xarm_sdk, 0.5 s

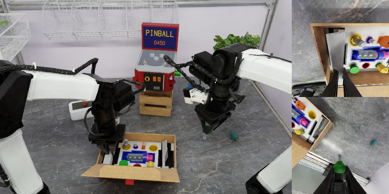R 185 -188 167, 7 4 -100, 56 -83 0, 27. L 191 113 74, 1 -4 -100, -14 -99 4, 8. Camera -357 22 678, 81 -3 -58, -4 -100 0
right.set_servo_cartesian([184.9, -187.9, 166.8, 179.9, -4.7, 34.0])
right.set_gripper_position(253)
left.set_servo_cartesian([190.9, 112.6, 74.2, 177.7, -0.6, -8.0])
left.set_gripper_position(74)

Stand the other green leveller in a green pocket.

right.set_servo_cartesian([184.7, -188.1, 166.8, 179.9, -4.7, 34.0])
right.set_gripper_position(154)
left.set_servo_cartesian([193.8, 114.1, 59.0, 179.9, 2.4, -7.4])
left.set_gripper_position(0)
